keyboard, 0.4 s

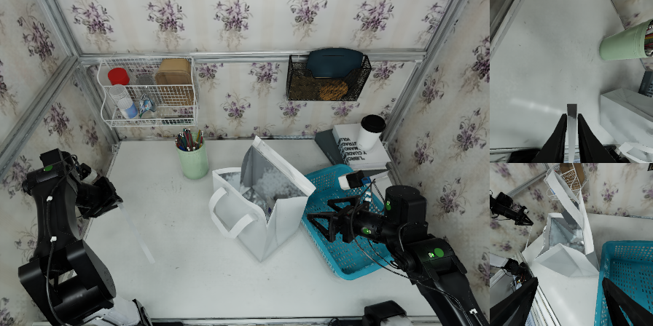R 189 603 366, -71 40 57, 70 35 62, 88. L -367 688 447, 25 88 41, 76 -44 48, 13. Camera 886, 0 76 65, 100 0 0

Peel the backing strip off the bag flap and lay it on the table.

L> a1 f55 w4 k9 q2 j5 x4
